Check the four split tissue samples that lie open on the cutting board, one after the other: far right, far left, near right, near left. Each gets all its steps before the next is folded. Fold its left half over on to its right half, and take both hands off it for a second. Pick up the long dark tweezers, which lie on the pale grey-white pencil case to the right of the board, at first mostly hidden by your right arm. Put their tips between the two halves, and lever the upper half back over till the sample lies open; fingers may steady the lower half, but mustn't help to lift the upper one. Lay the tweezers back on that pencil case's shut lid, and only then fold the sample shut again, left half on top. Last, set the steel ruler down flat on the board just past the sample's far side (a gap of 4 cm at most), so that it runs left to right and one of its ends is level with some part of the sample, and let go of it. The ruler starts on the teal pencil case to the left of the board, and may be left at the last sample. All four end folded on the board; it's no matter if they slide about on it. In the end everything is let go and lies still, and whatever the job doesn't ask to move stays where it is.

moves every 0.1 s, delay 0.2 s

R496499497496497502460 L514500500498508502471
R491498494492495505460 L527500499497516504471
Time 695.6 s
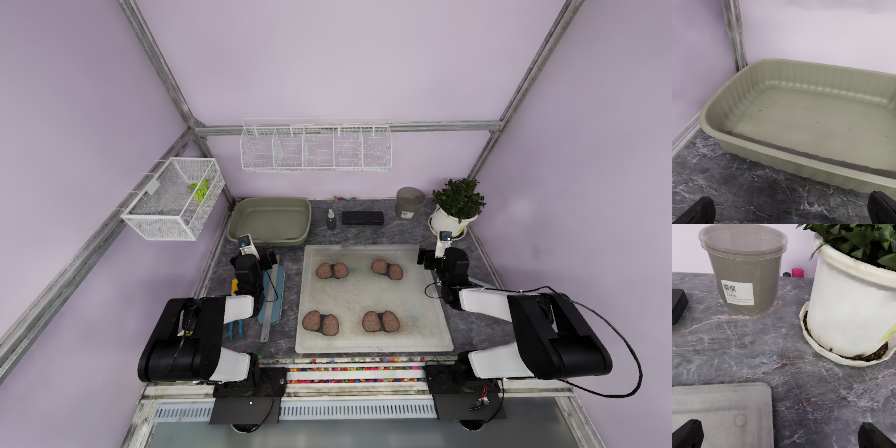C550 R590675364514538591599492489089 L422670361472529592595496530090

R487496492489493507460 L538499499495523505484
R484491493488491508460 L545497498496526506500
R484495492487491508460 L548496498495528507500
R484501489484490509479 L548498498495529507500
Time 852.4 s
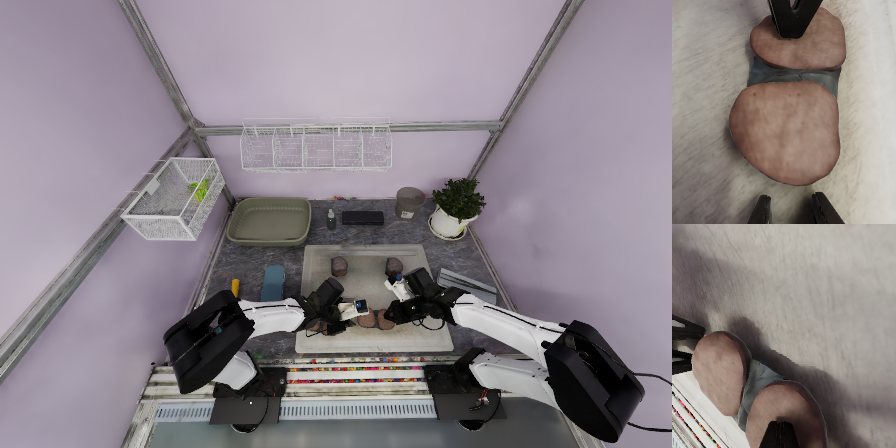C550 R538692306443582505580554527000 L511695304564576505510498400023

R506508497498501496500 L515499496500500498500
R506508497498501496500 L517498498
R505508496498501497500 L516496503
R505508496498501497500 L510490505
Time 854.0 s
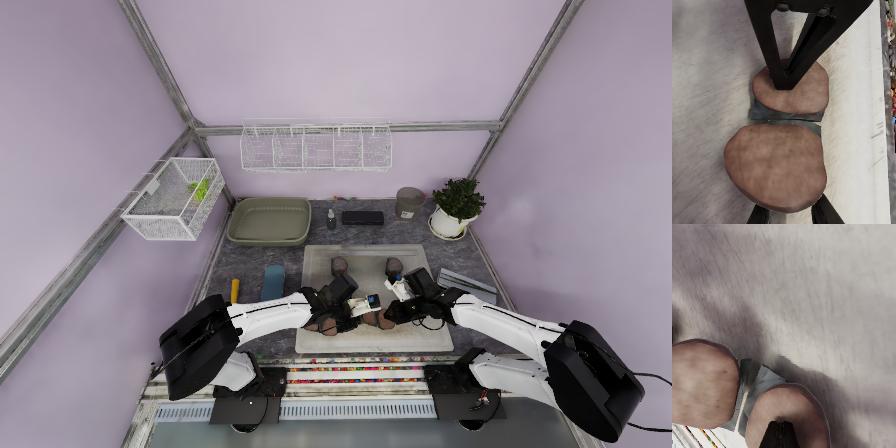C550 R539692307443582507580554527000 L520682305560580506514497401023

R522486491497500496500 L555486499502506489500
R530476490497499497500 L525493509499504497525
R534468492497499497500 L500487524498501503525
R533464492497498498500 L491470537500501504514
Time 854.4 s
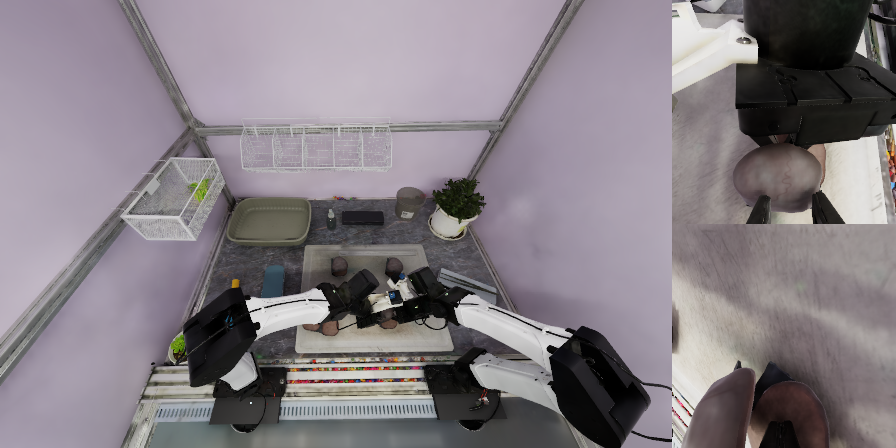C550 R544689306445583508581552525000 L533680304565576504509498400035

R520472490497496500500 L492474529501502503500
R519478488497495500500 L487490524499504507500
R521483487496495501500 L482504524497505510500
R527480491497496501500 L480505533497505511500
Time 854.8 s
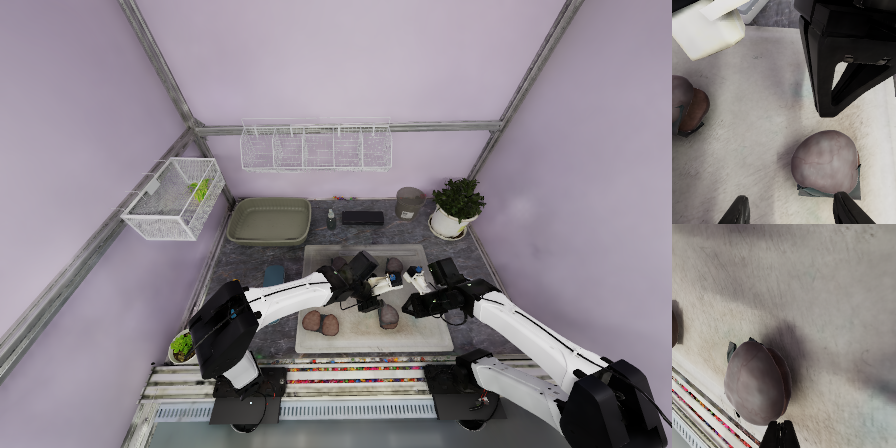C550 R553681307447584508583550525000 L532672316564576508511501401048

R520481493499495502500 L483500530498504508500
R518481492499494502500 L484498528498505507500
R519482491499494503500 L484499527498506507500
R524480493498496503500 L483501534497506508500
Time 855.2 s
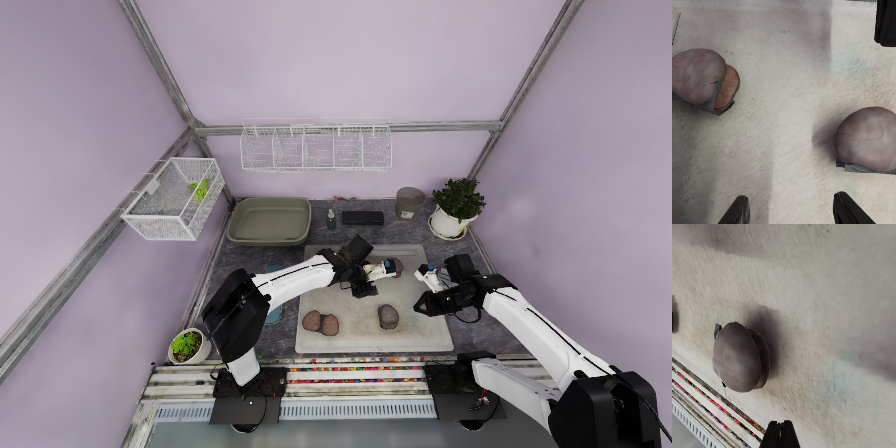C550 R562678307448585508584549524000 L527673327557582506510500401048

R517482493499495503500 L484501528498505507500
R506486491498494503500 L483501526497505507500
R498490490498494503500 L482500526497505508500
R495492491498496503500 L481500534497505508500
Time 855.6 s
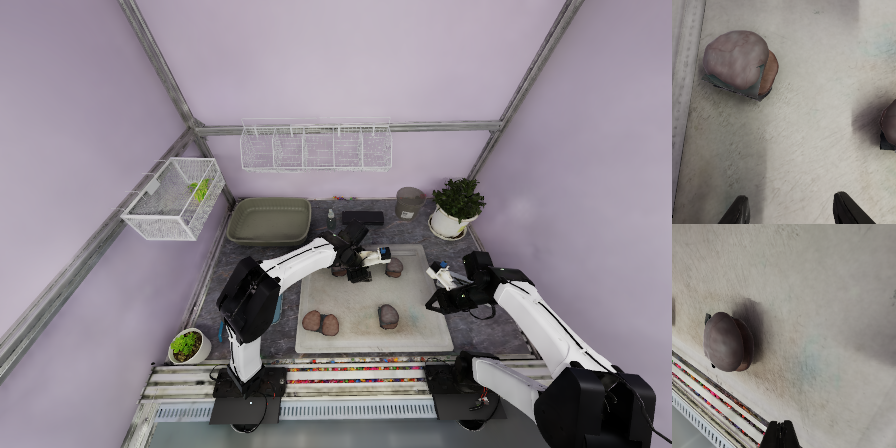C550 R569674308448585508584549524000 L523674339551586505509500400048

R496492494498498503500 L483500527497504507500
R496492496499499503500 L480502525496504508500
R496492496499500503500 L480503525496505509500
R496493497499500503500 L479502532497504510500
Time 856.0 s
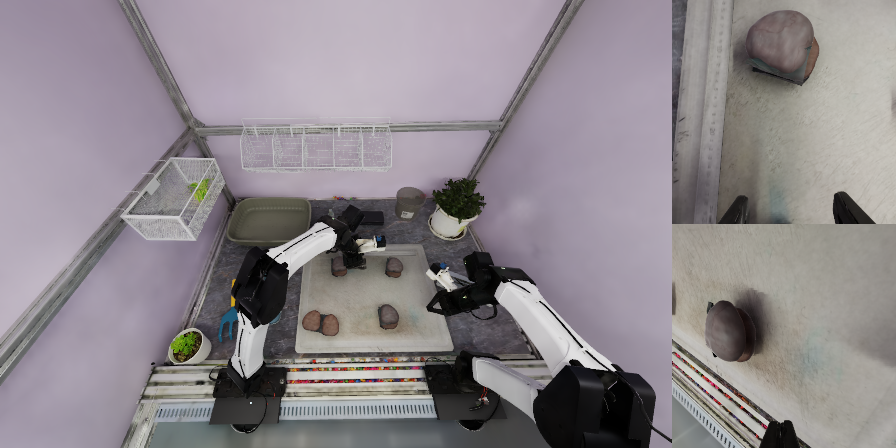C550 R569674306447585505583550527000 L519674351546589503506500400048

R497495498 L478504526497503509500
R499496499 L477505520496503509500
R500498500 L480504513495503508500
L483503513496503507500
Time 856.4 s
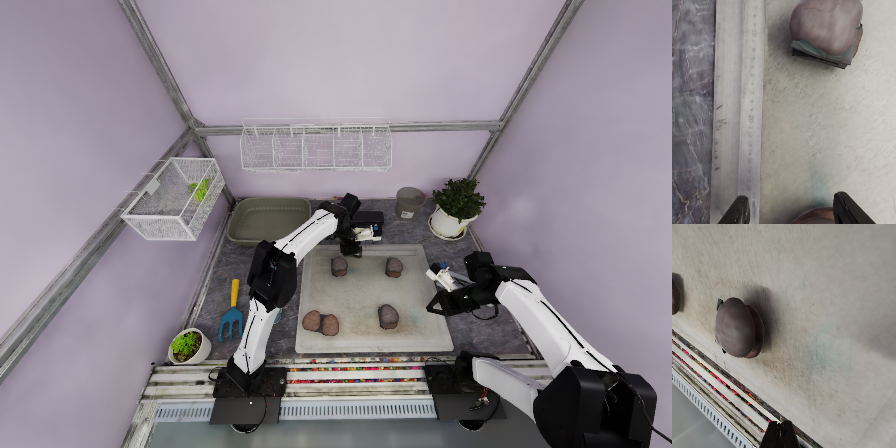C550 R568673305445584504581552526000 L516674363541591503505501400048

L483503510496503507500
L483504507496502507500
L485503505496502506500
L485504503495501505500
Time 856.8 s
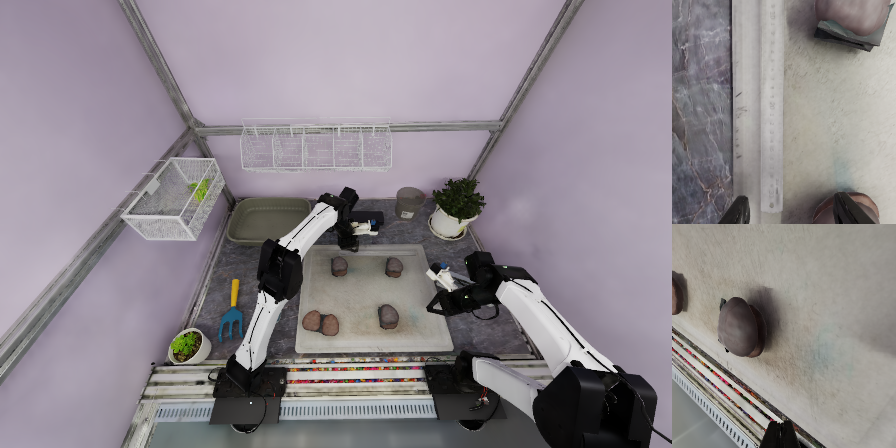C550 R568673305445584504581552526000 L514674368537593503503501400048

L486504503495501505500
L486504502495501505500
L486504502495501505500
L487505498495501504500
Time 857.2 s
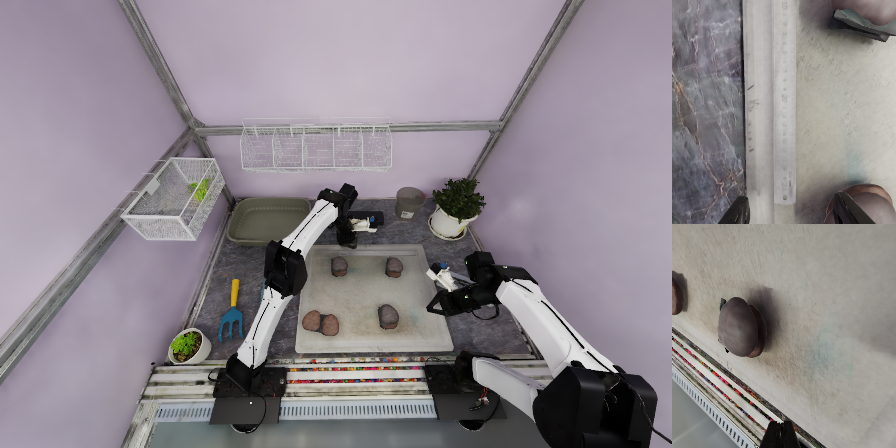C550 R568672305445584504581552526000 L513674372535594502502502400048

L487505494495501504500
L487505490494501504500
L489503492495501503500
L491503495496501502500
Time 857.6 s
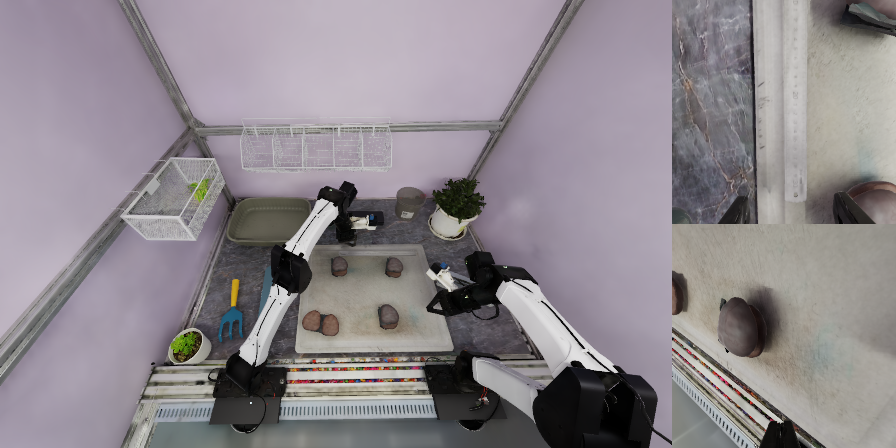C550 R568672305445584504581552526000 L512674372534594501502500400048

L492502496497500502500
L493502497
L495503497
L498502498
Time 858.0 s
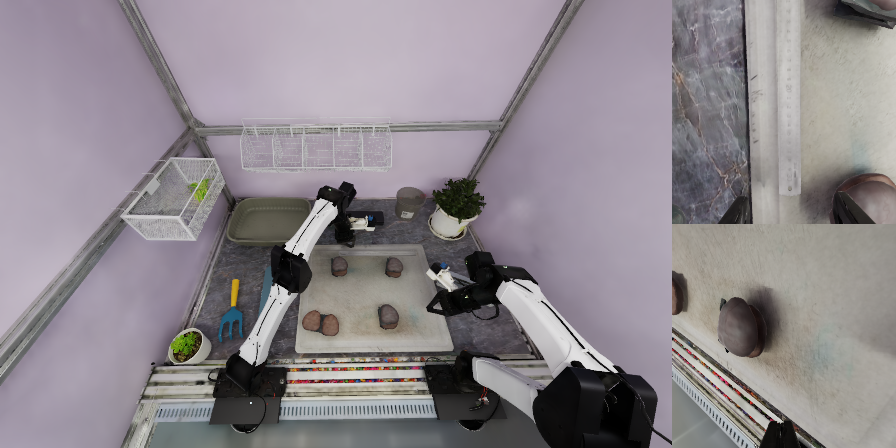C550 R568672305445584504581552526000 L510674372533595500502499400048

hold
L501495501
L501491502
L501491502
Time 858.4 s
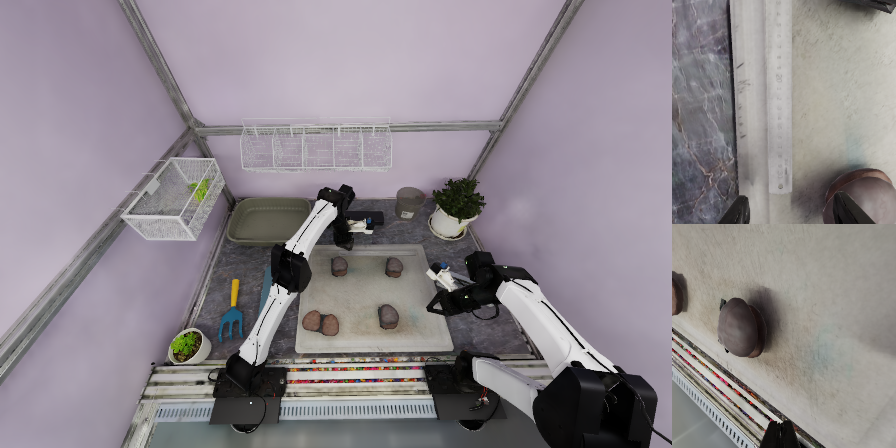C550 R568672305445584504581552526000 L509677370531595496502495400048

L501490502
L501488502503500498500
L501490502
L501492501
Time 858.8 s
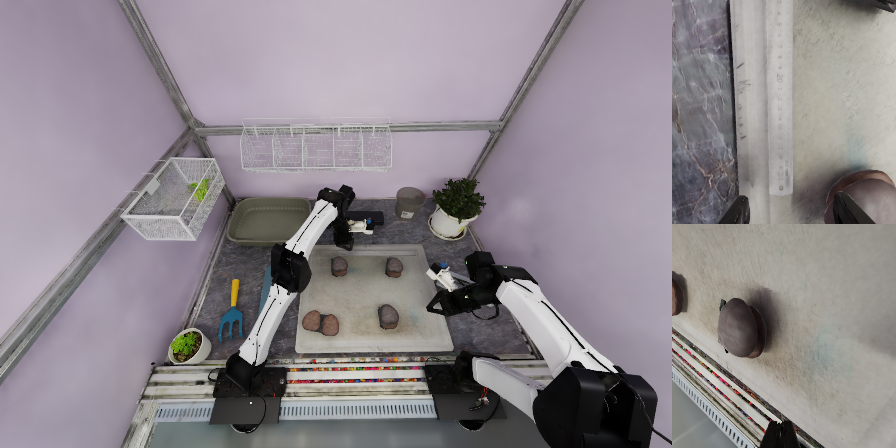C550 R568672306445584504581552526000 L509677371531595496502496400048

L500498500
L500505499
L500507499
L500504500
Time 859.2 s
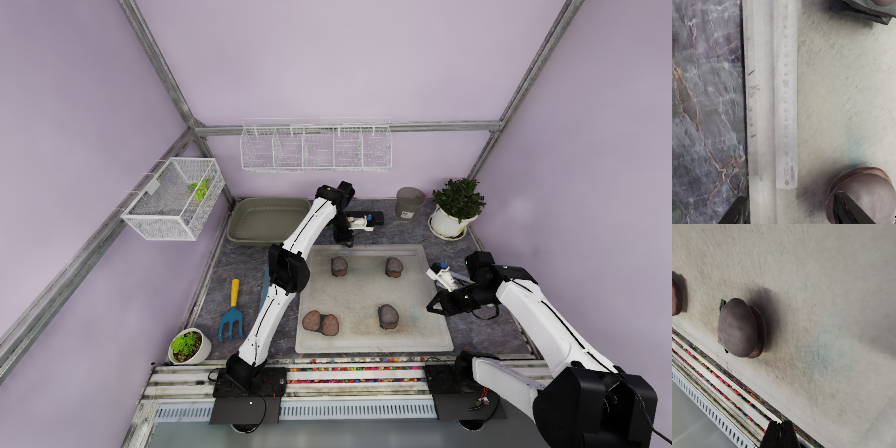C550 R568672306445584504581552526000 L510674371532595499502498400048

L500503500
L500505500
L500505499
L500505499
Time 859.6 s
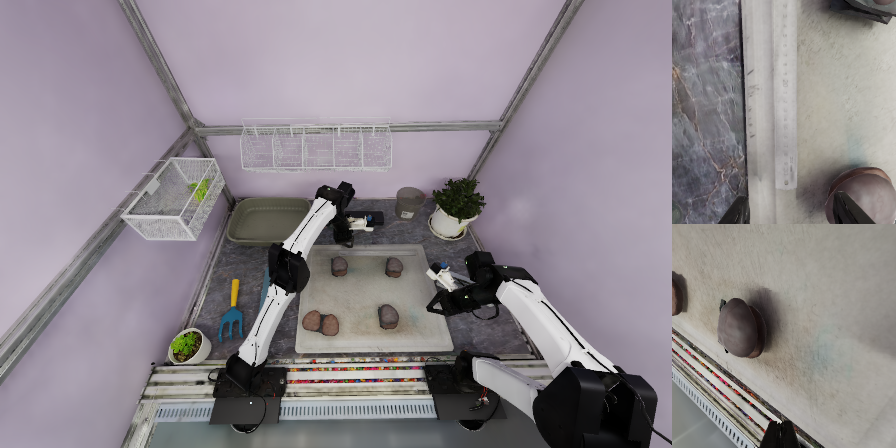C550 R568672306445584504581552526000 L510674371532595499502499400048

L500505500
L508517501498500499500
L517529503499500497500
L522542503498501495500
L524542503499501494500
L524520507503500492500
L523513507505500491500
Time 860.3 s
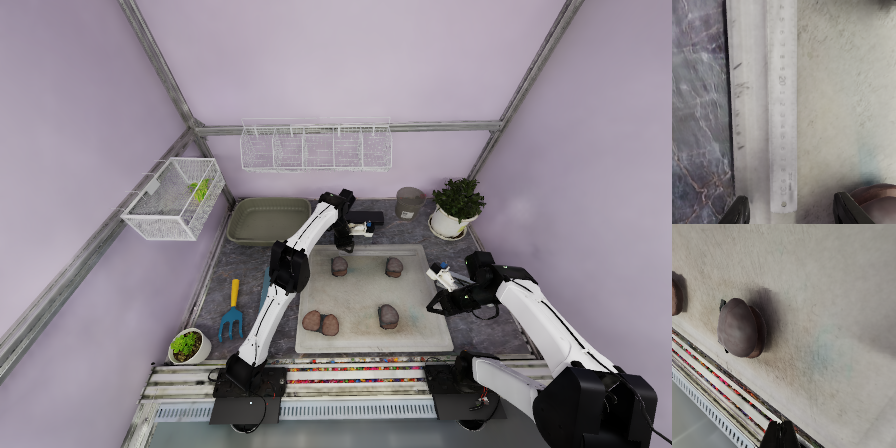C550 R568672306445584504581552526000 L511687371532595494502493400048

L519512503503500492500
L516512500502500493500
L515502503504500493500
L515500503504500493500
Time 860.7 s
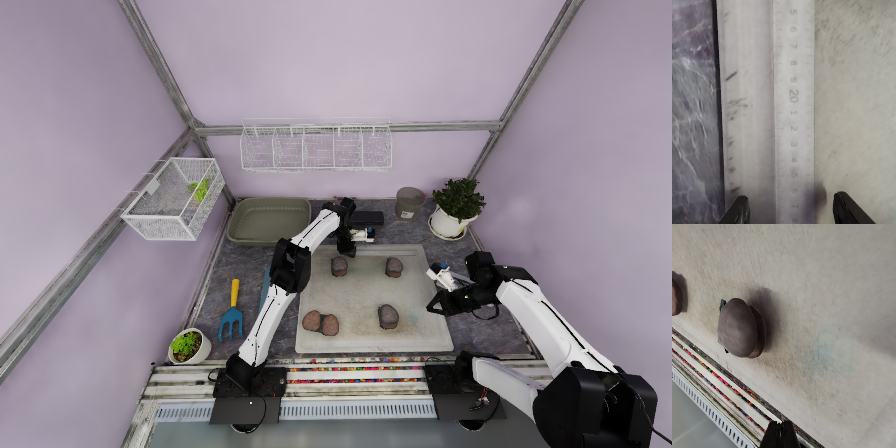C550 R568672306445584504581552526000 L514695372536593495501495400048

L512500500502500495500
L510503499501500496500
L508506497
L506507495
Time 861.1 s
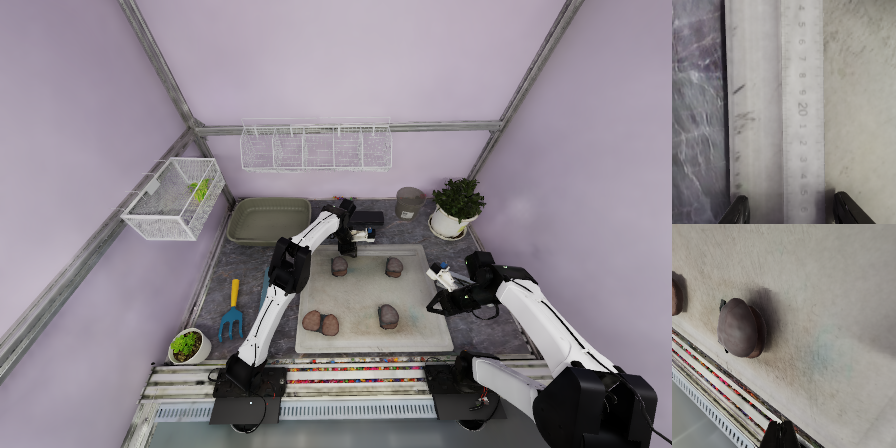C550 R568672306445584504581552526000 L516695374540592498501498400048

L504510493
L503512492
L503512492
L503512492
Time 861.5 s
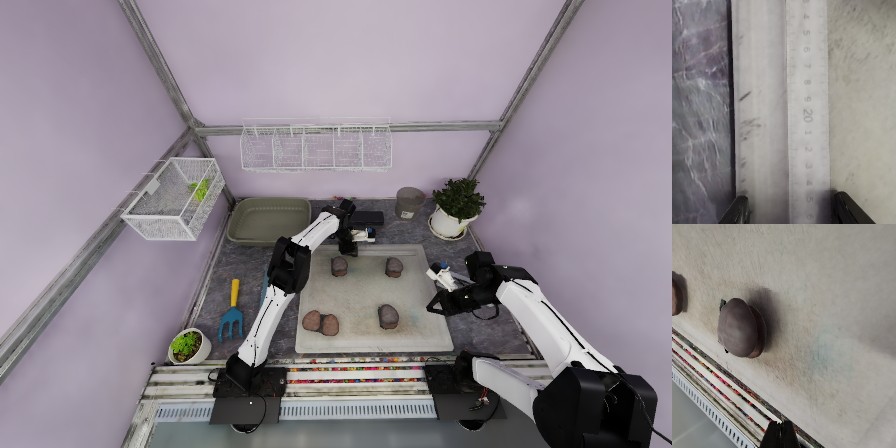C550 R568672306445584504581552526000 L516695374542591500501500400048

L502512492497500501500
L502512491497499501500
L502512491497499501500
L501511492497500502500
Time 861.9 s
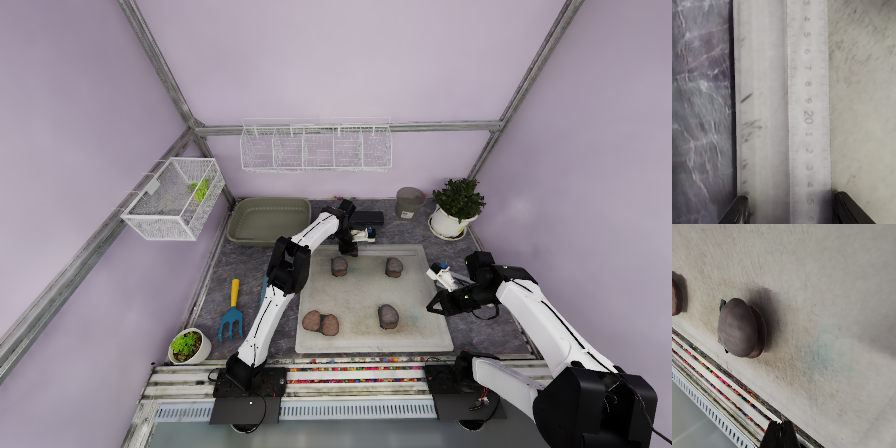C550 R568672306445584504581552526000 L517695374543590501501500400048

L501511492497500502500
L501511491497500502500
L501511492497500502500
L501511492497501502462
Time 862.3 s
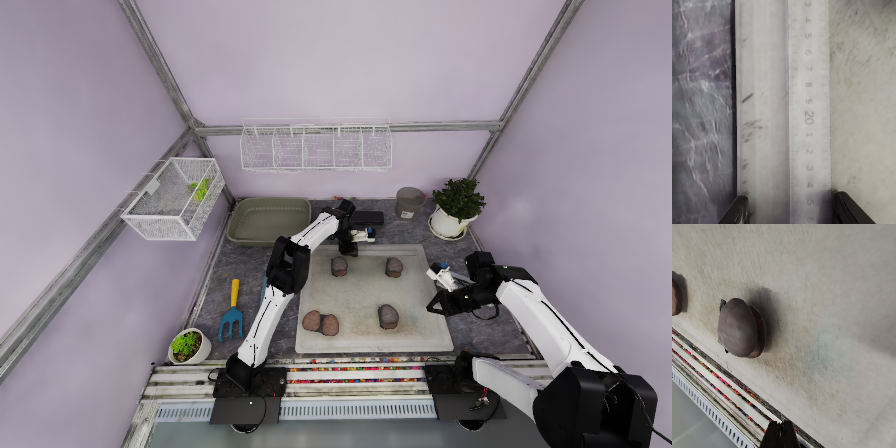C550 R568672306445584504581552526000 L517695374543590501502500400048

L501511492497501502462
L500511492497501503480
L500510493497501502487
L500510494497501502487
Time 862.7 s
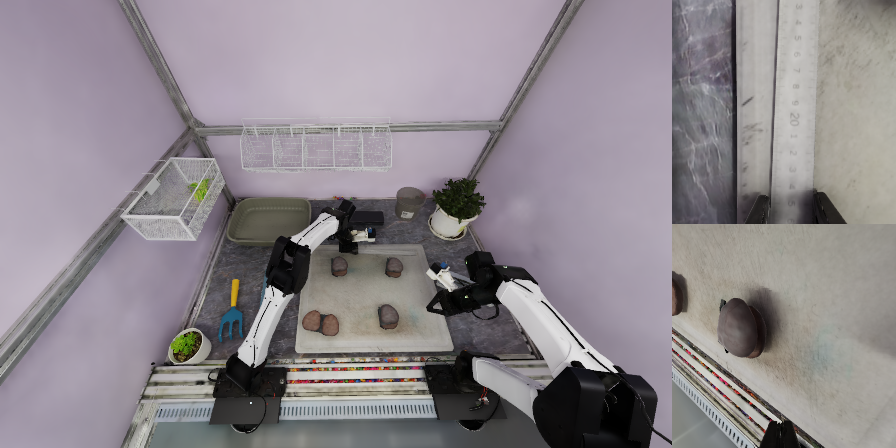C550 R568672306445584504581552526000 L517695374544590501502501400025

L500510493497501502487
L500510493497501502490
L500510494497501502490
L500510493497501502490
L500510493497501502490
L500510493497501502490
L500510494497501502490
L500510494497501502490
L500510493497501502490
L500501493497501502490
L500492494497501502490
L500469494497501502490
L500445495498501502490
L493429489
L485423482
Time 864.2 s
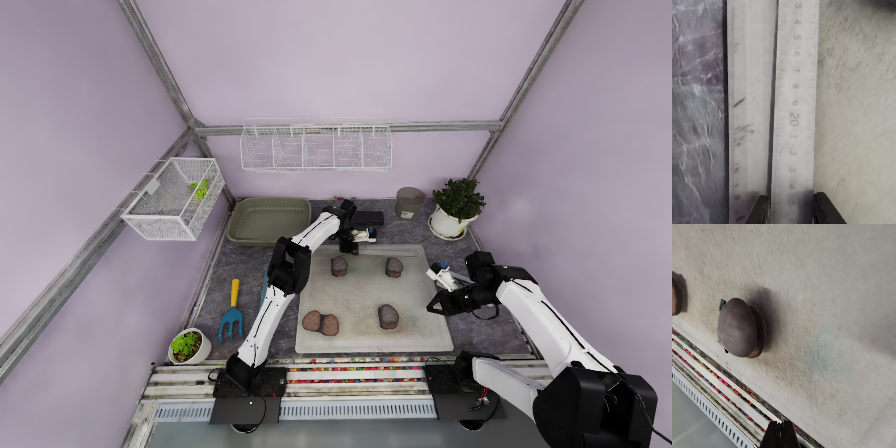C550 R568672306445584504581552526000 L518692373541591497501496400025

L474442468
L470449465
L471453467505500497490
L483458488509500495490
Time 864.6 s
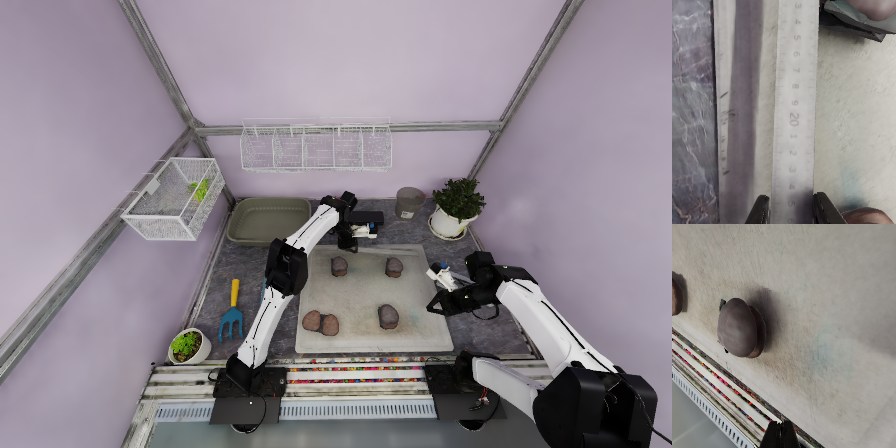C550 R568672306445584504581552526000 L512680362537592491501489401025

L484465493511499494490
L481472491511499494490
L474474481510499495490
L483469492511500494490
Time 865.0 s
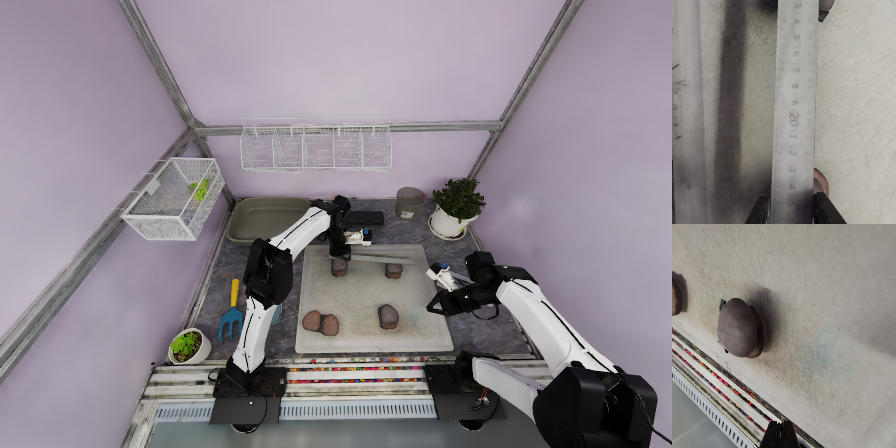C550 R568672306445584504581552526000 L504677350536593489502487401025

L485467495512500493490
L483471492512500493490
L475476480509500494490
L482473489509500494490
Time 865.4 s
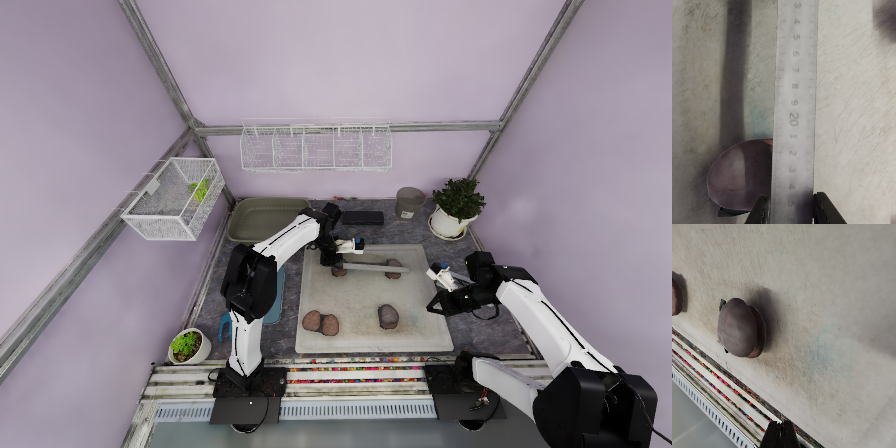C550 R568672306445584504581552526000 L497676342537592491502489401025

L484474491510501494490
L484478488510501494490
L477484478508501495490
L484481487508500495490
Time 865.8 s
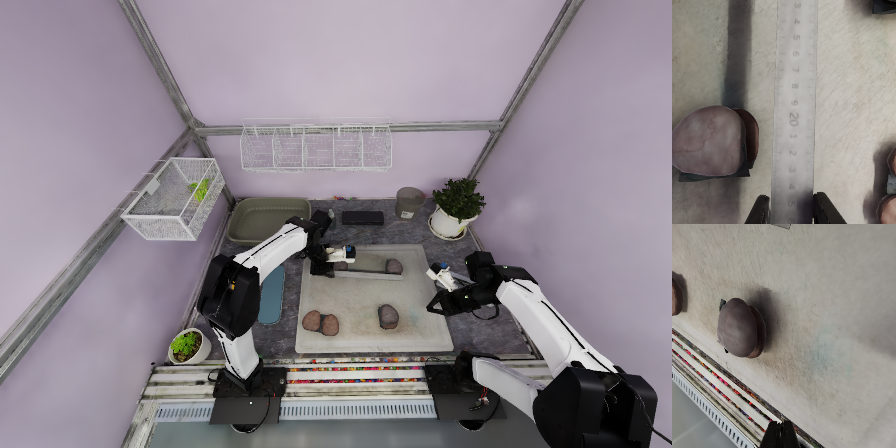C550 R568672306445584504581552526000 L490675334537592492502490400025

L487489492509500494490
L489501494509500494490
L486509489507500495490
L491501496508501494490
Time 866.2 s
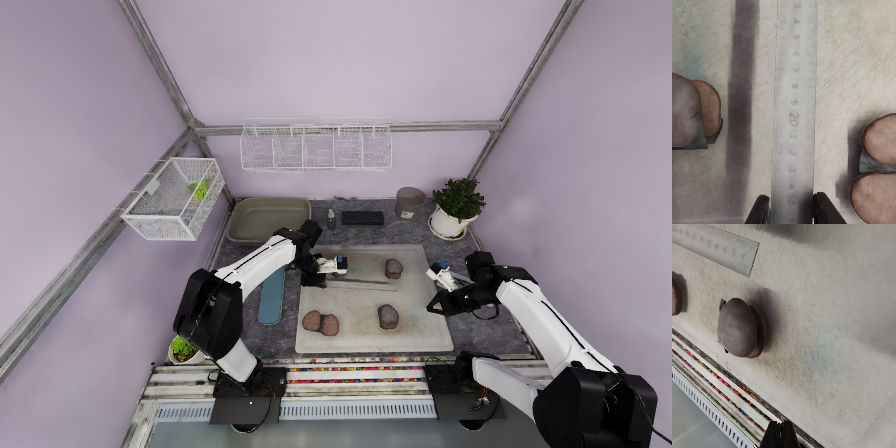C550 R568672306445584504581552526000 L483679325537593492502490401025

L499498507510501493490
L503498514511501493490
L504500513510500493490
L504499513508500494490
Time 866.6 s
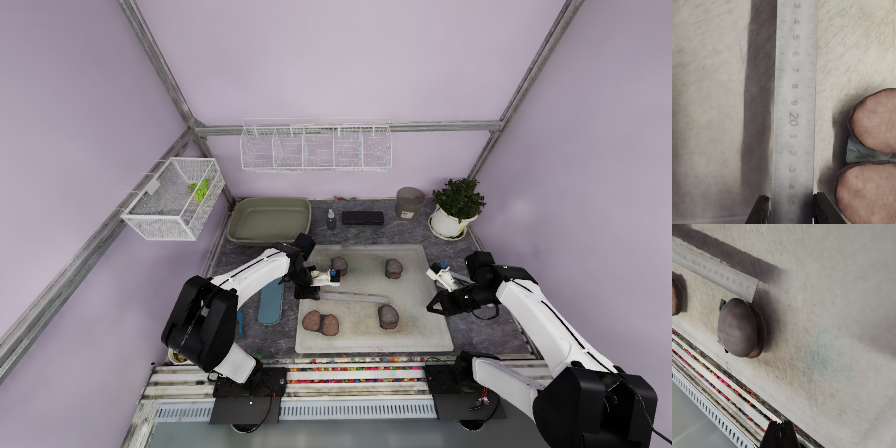C550 R568672306445584504581552526000 L481685322537593492502491400025

L504497513508500494490
L505496514507500494490
L504497512506500495490
L504497511506500495490
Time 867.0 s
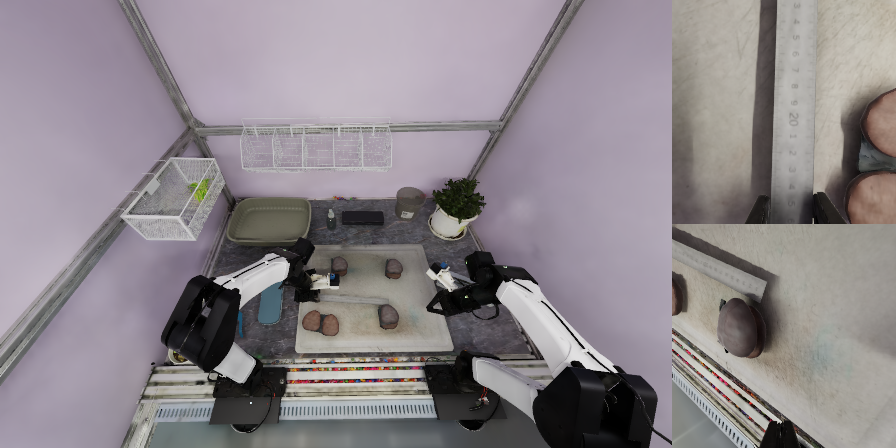C550 R568672306445584504581552526000 L481688322538592494502493400025

L503498511505500495490
L503498510505500496490
L503495511505500496490
L504492511505500496490
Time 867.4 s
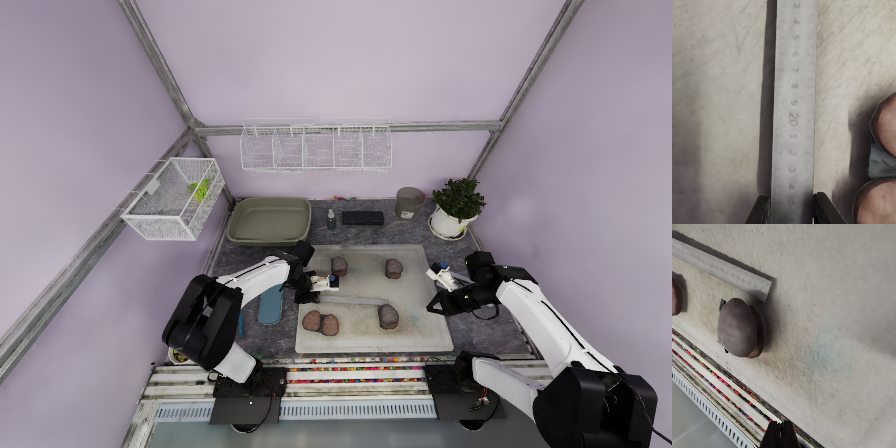C550 R568672306445584504581552526000 L480691322538592495502493400025

L504491511505500496490
L503490510504500496490
L503490510504500496490
L503490509504500496490
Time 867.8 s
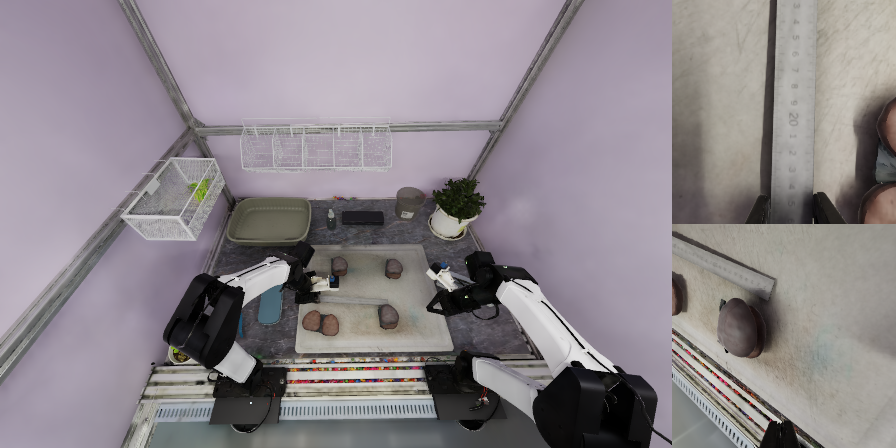C550 R568672306445584504581552526000 L481692322539592495502494400025

L503491509504500496490
L504491507503501496490
L504492506503501497490
L504492504502501498490
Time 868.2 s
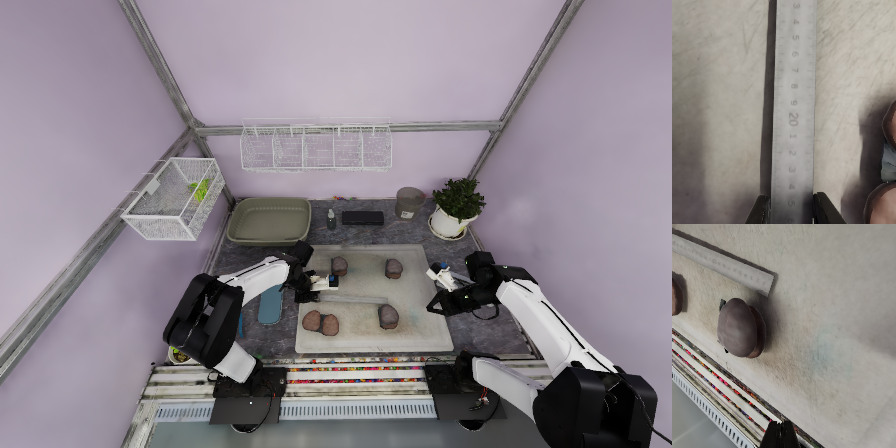C550 R568672306445584504581552526000 L481691323540592496502495400025

L503493504
L502494504
L501496501
hold
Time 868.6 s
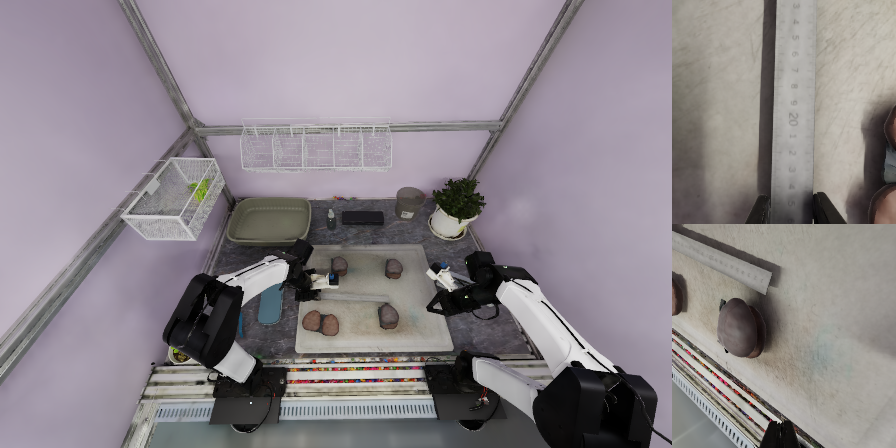C550 R568672306445584504581552526000 L481690325542591498501497400025

hold
hold
hold
hold
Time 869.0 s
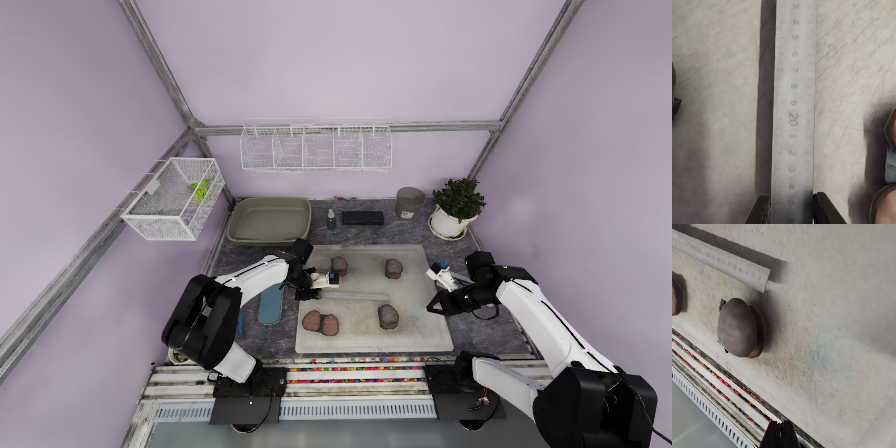C550 R568672306445584504581552526000 L482689325542591498501498400025

L500507500
L500514501
L500518501
L499521499
L498522496
L497520494497499501490
L497516495498499501515
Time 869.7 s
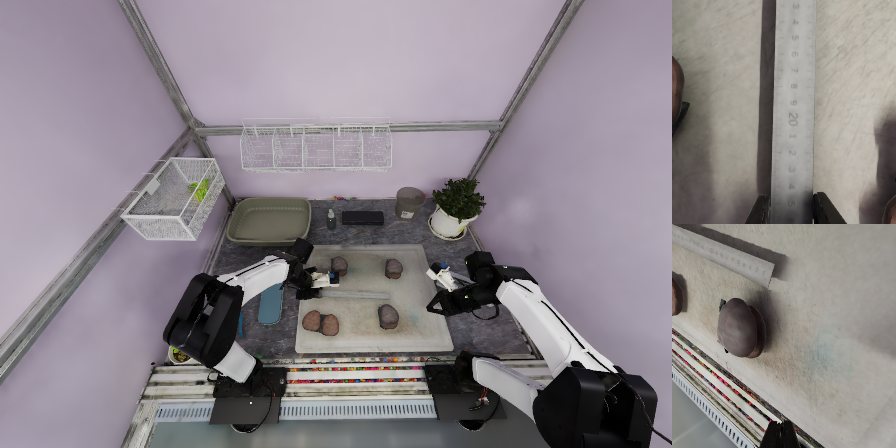C550 R568672306445584504581552526000 L482691326543590500501499400025

L497515495498500501515
L497513495497500502512
L497513494497499502500
L496514493496499502500
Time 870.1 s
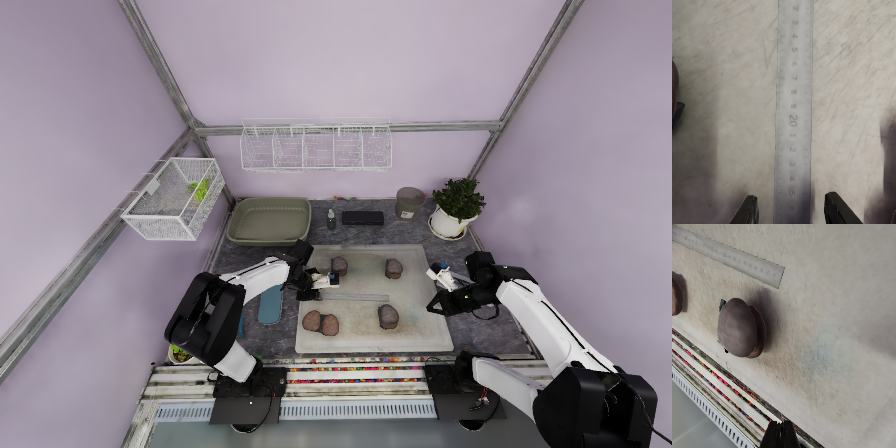C550 R568672306445584504581552526000 L482692327544590501501501400038

L496513494497499502500
L497499495497500502500
L498483499
L497466498500501497500
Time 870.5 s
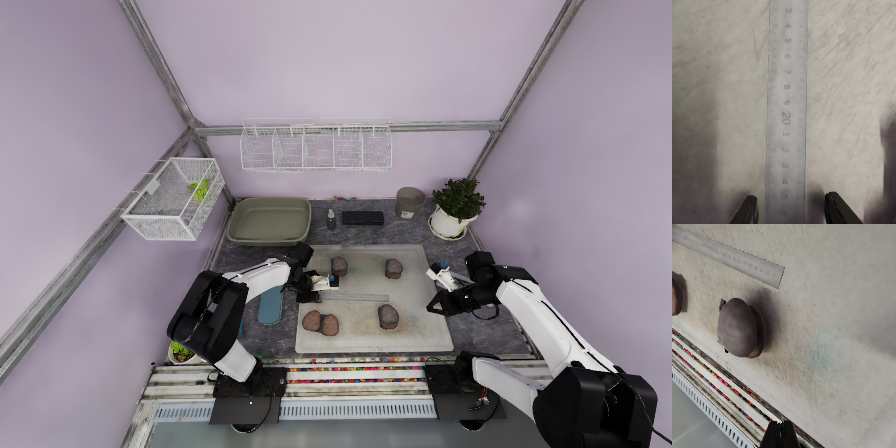C550 R568672306445584504581552526000 L482694325542591498501497400038

L496453498501502493500
L496450497502502491500
R485499499502501501500 L490456489501504489484
R470498497503502502500 L485465479499505489484
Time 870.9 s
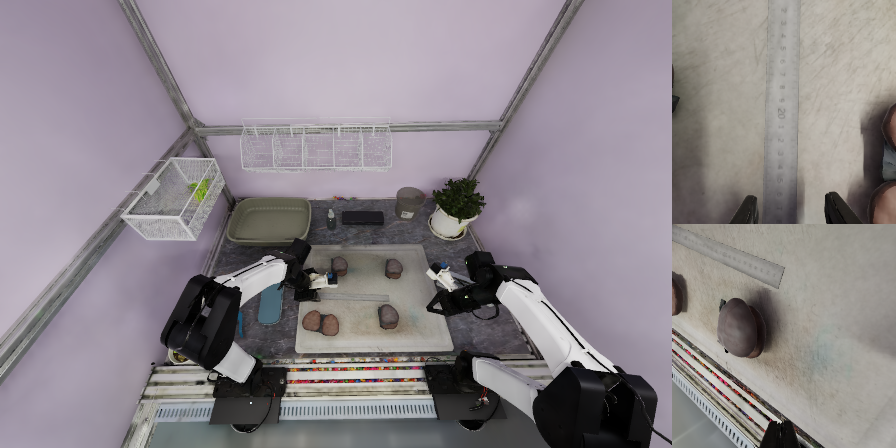C550 R568672306445584504581552526000 L480685325546589499501498400038

R459498496504503502500 L480470474499505489491
R456500496503506503500 L478480467499506489500
R457502500502510504500 L476491462498507488500
R459503503502511503500 L476497461498508488500
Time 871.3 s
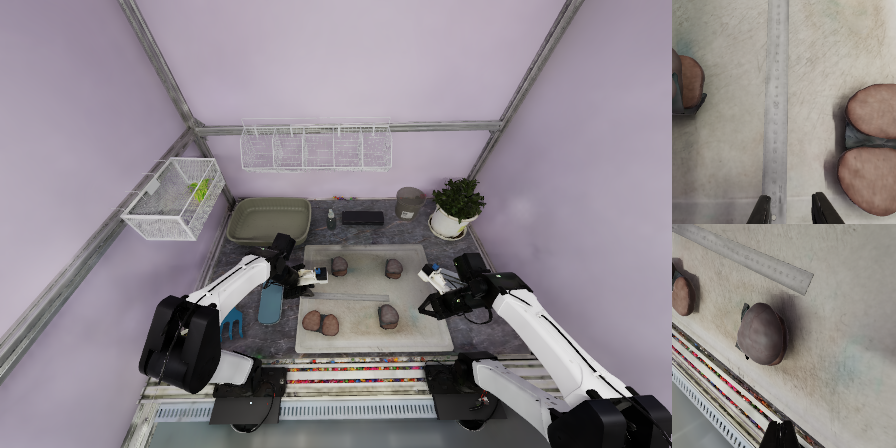C550 R557671303444583508580551532000 L474677321555583499500499400023

R458503506503512503500 L476499462499508488500
R457503509504513503500 L478499463500509487500
R457502510505513504500 L479499463501509487500
R456502511506514504500 L489497472501508490500
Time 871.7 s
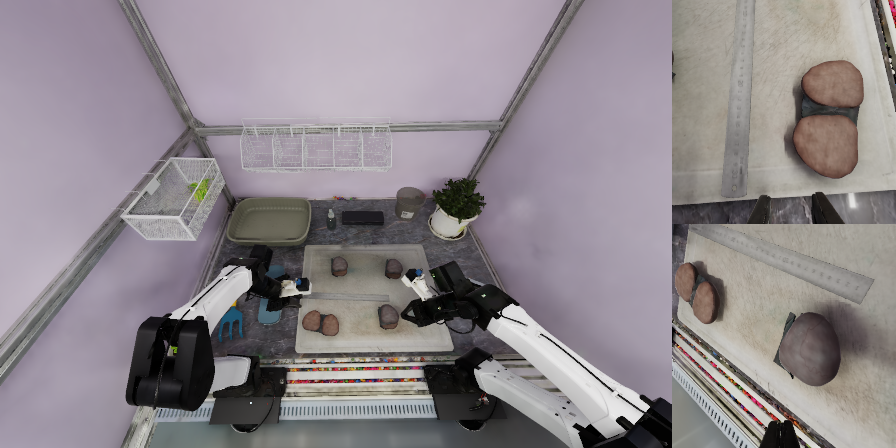C550 R542672299443581510579552532000 L463679310564576495497496400023

R455503512507513505500 L498494480501507493500
R455505512506513504500 L504492488501506496500
R455507512507513505500 L504493490500504497500
R454506512508512506500 L503494491499502498500
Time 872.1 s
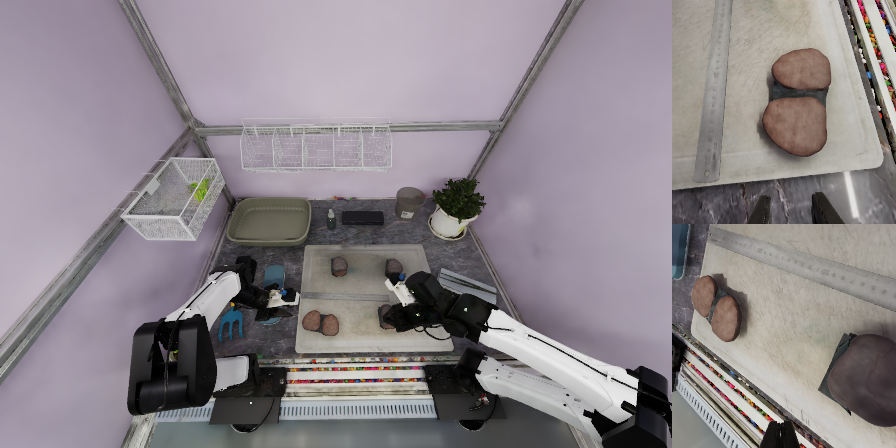C550 R528673298442580516580552530000 L461679307568573494492499400023

R456504512508511506500 L503494492498501498500
R468502513507510506500 L503495493
R472500512507509506500 L502497495
R473498511507508507500 L501498497
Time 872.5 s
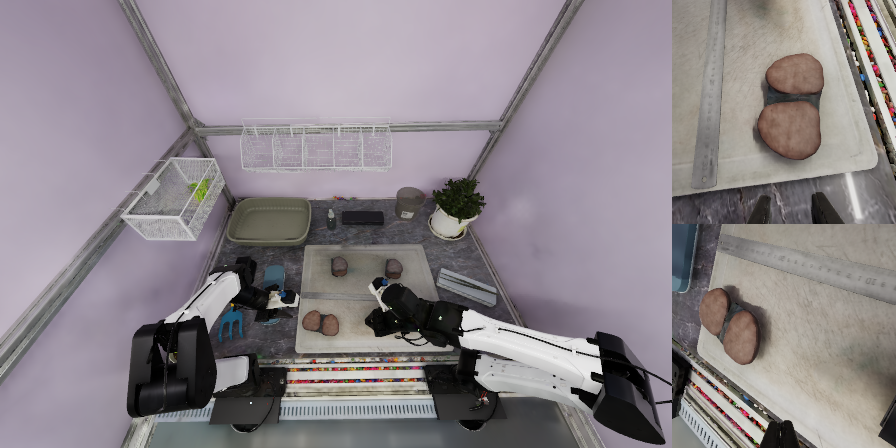C550 R518677298443579522581551527000 L461678305569572492491498400023

R473500508506506506500
R476500508506506505500
R479497508506505506500
R480495507506504506500
